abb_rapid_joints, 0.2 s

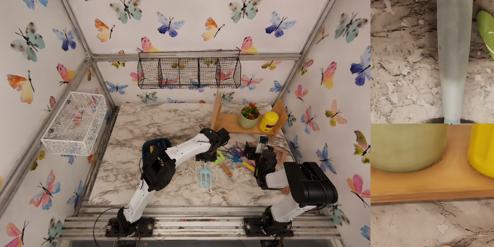R joints 1 93 15 62 8 0, 371 -322 96, 95 -13 -28, -13 -99 3, 93. L joints -52 129 114 -70 -10 -50, 301 -39 83, 19 6 -98, -4 -100 -7, 51. Camera -108 55 894, 62 0 -79, 0 -100 -1
T_ROB_R: MoveAbsJ [0.7,93.3,15.4,62.4,7.5,-0.1], vmax, fine, tool0;
T_ROB_R: g_MoveTo 93.2;
T_ROB_L: MoveAbsJ [-52.4,129.3,113.6,-70.1,-10.2,-50.5], vmax, fine, tool0;
T_ROB_L: g_MoveTo 51.2;

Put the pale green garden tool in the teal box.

T_ROB_L: MoveAbsJ [-51.5,129.5,105.2,-57.1,-10.1,-50.2], vmax, fine, tool0;
T_ROB_L: g_MoveTo 52.2;
